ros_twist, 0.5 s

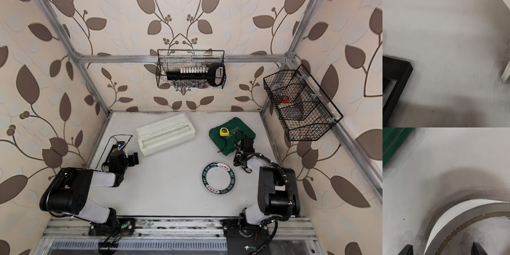R 332 -350 28, 43 -18 -88, -37 -93 1, 44. L 358 312 45, 82 14 -55, 14 -99 -3, 93. Camera -111 -70 881, 62 1 -78, 1 -100 -1

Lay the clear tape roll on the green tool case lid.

right_twist: {linear: {x: 0.002, y: 0.002, z: 0.022}, angular: {x: -0.01, y: -0.02, z: 0.01}}
right_gripper: {position: 0.004}
left_twist: {linear: {x: 0.000, y: 0.000, z: 0.000}, angular: {x: 0.00, y: 0.00, z: 0.00}}
left_gripper: {position: 0.093}
